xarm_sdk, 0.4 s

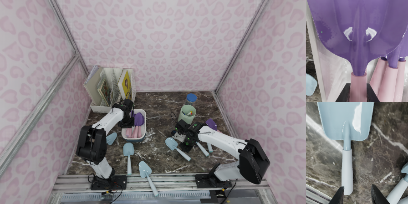R 175 -161 74, 0 0 -100, 74 -68 0, 34. L 324 218 88, 12 -1 -99, 3 -100 2, 22. Camera -119 60 894, 64 -2 -77, -2 -100 1
right.set_servo_cartesian([175.3, -161.1, 74.0, 179.8, 0.1, 47.4])
right.set_gripper_position(332)
left.set_servo_cartesian([323.6, 217.9, 88.1, 179.1, -6.9, 1.8])
left.set_gripper_position(210)

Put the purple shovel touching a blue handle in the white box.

right.set_servo_cartesian([175.4, -160.9, 74.0, 179.7, 0.1, 47.4])
right.set_gripper_position(337)
left.set_servo_cartesian([329.9, 209.8, 74.8, 177.5, -8.1, 0.9])
left.set_gripper_position(0)
